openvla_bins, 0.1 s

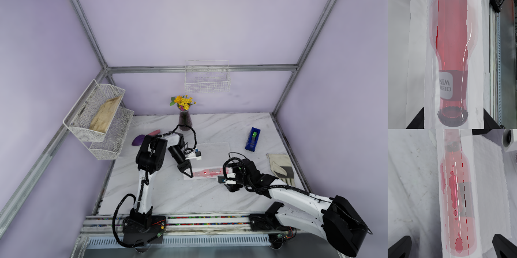R 174 250 856, -52 12 85, -3 -99 12, 92. L -17 255 902, 55 83 6, 5 4 -100, 52. Camera 888, -1 -65 -76

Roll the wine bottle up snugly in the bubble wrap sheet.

128 128 128 128 128 128 255 128 128 128 128 129 128 112
